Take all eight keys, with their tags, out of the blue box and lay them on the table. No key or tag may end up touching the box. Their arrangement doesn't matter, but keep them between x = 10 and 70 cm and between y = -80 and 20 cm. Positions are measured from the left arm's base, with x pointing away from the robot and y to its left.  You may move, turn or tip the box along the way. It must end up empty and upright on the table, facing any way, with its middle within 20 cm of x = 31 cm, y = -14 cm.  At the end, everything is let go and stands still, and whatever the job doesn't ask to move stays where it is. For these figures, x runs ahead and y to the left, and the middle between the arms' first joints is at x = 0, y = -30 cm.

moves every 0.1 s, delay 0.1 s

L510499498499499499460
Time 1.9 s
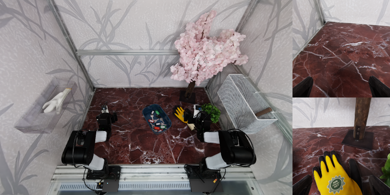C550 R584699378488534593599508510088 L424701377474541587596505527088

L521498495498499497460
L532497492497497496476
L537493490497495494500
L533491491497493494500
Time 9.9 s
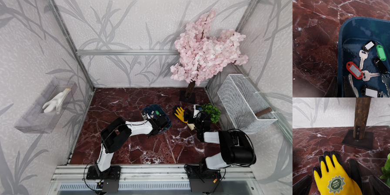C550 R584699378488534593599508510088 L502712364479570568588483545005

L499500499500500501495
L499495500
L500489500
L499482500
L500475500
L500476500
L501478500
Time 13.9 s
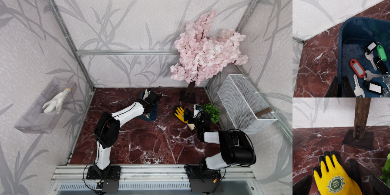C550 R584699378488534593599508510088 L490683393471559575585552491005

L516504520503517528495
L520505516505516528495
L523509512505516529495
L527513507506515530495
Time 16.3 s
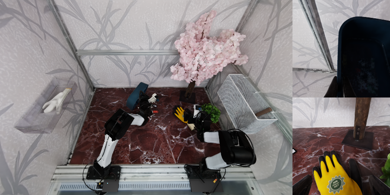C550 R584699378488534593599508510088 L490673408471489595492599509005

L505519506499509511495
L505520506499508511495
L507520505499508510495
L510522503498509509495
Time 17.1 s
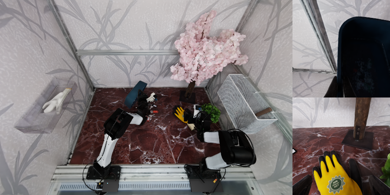C550 R584699378488534593599508510088 L487672410473485595487598511005

L510521502497507507495
L508513501498506505495
L506502501501504502495
L503495501
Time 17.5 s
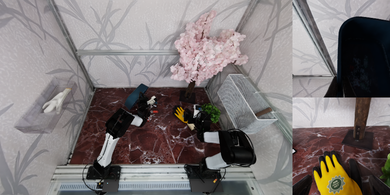C550 R584699378488534593599508510088 L489678410479488597481598508005

L501496500
L500498500
hold
hold
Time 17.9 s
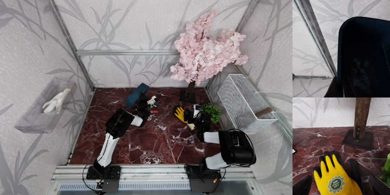C550 R584699378488534593599508510088 L490677410481486597481598511005

hold
hold
hold
hold
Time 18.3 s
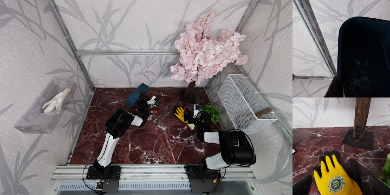C550 R584699378488534593599508510088 L490677410481486597481598510005

hold
L492498498497499496495
L485496496495499493495
L471495491491498487495
L460489486489497482495
L467484488493497483495
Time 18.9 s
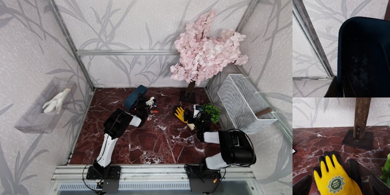C550 R584699378488534593599508510088 L485680409479494598485599503005

L467486487493497480495
L467498485490497480495
L474507486489498485495
L469506485489497483495
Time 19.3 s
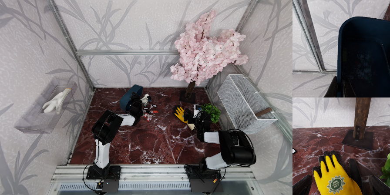C550 R584699378488534593599508510088 L476675407475502597501600498005

L467506484489497480495
L473507484490498484495
L470506482491496482495
L468508480490495480495
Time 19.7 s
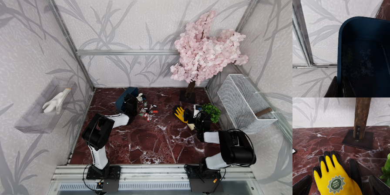C550 R584699378488534593599508510088 L464676404472516595518598489005

L475510482491496483495
L470506480491494482495
L468504478491494479495
L475503480492496483495
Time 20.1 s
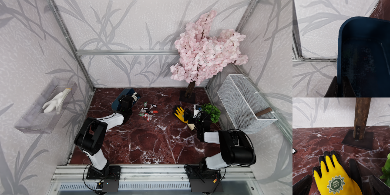C550 R584699378488534593599508510088 L456678401471526592532593483005

L471503477492494482495
L471506475491493480495
L466510470489492477495
L462510467489490475495
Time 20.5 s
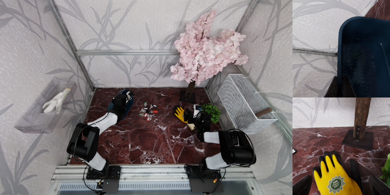C550 R584699378488534593599508510088 L447677397471538588548585480005

L465513465490490474495
L470517464490490473495
L474521463491490473495
L477522463491490473495
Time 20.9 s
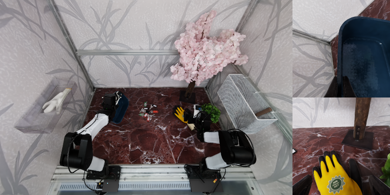C550 R584699378488534593599508510088 L431679389471552580571568482005

L480522462493490472495
L482521463494489472495
L486522463495489472495
L489524464496488472495
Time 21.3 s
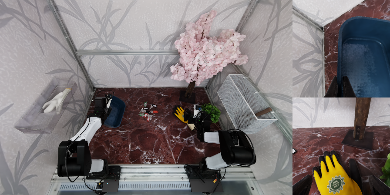C550 R584699378488534593599508510088 L421684380475563574587548489005

L493528465497488472495
L496531465498488472495
L499533467500488472495
L502533469502488473495
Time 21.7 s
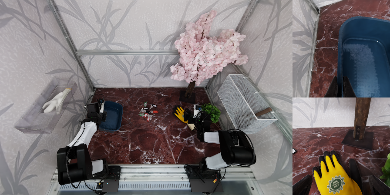C550 R584699378488534593599508510088 L415693370481571568597526501005

L505519481503491480495
L507514486505492482495
L508511490506492483495
L507516486505492483495
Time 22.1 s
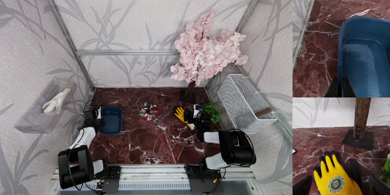C550 R584699378488534593599508510088 L415702363487574567599507511005

L506512489504494487495
L507508492505495489495
L507508493504496490495
L507508492504496491495
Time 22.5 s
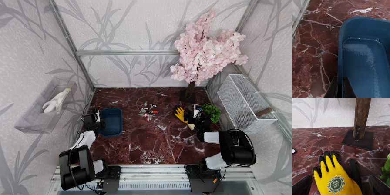C550 R584699378488534593599508510088 L415707360490573568598496518005

L506507493503496492495
L507508493502496492495
L506508493502496492495
L506509492502497492495
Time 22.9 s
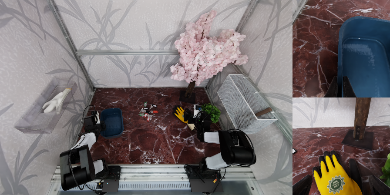C550 R584699378488534593599508510088 L415709359492572569597490522005

L505509492501497493495
L505507494501498494495
L505505495500499495495
L505504495500499496495
